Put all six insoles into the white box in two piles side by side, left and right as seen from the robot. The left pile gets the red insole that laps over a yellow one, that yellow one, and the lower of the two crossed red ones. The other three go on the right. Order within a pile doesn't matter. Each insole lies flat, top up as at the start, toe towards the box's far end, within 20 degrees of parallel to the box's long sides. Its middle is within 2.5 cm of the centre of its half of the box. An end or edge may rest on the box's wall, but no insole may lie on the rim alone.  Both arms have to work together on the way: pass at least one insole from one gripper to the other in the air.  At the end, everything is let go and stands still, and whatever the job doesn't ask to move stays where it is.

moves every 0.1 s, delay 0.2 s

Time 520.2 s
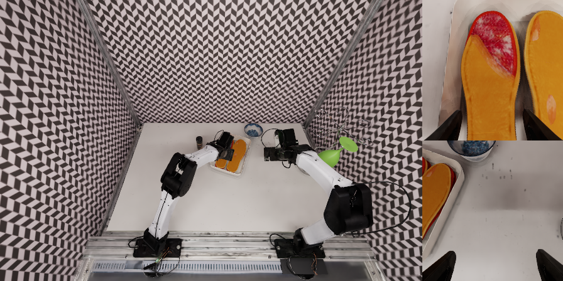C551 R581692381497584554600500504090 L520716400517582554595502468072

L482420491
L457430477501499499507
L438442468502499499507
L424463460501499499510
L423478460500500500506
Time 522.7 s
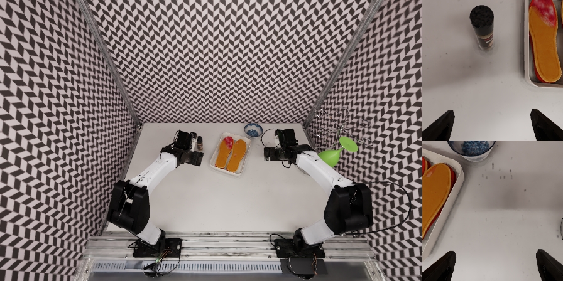C551 R581692381497584554600500504090 L477691378516583553595502469090

hold
hold
hold
hold
hold
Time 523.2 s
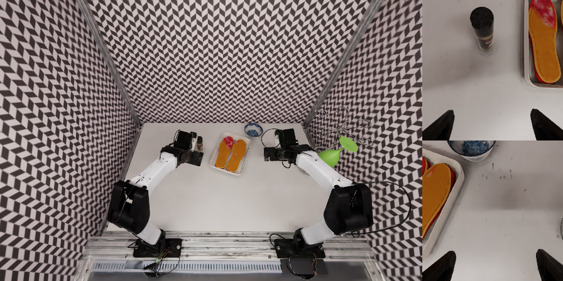C551 R581692381497584554600500504090 L477691378516583554595502469090

hold
hold
hold
hold
hold
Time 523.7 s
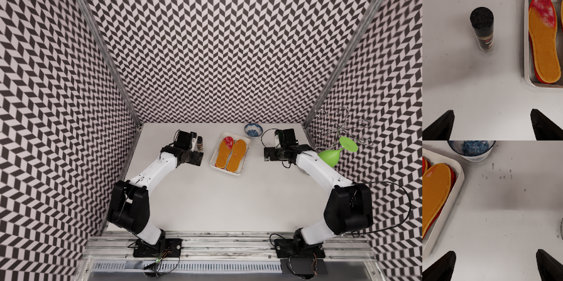C551 R581692381497584554600500504090 L477691378516583554595502469090

hold
hold
hold
hold
hold
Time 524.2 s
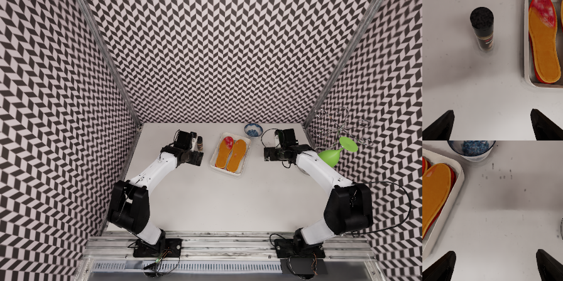C551 R581692381497584554600500504090 L477691378516583554595502469090

done
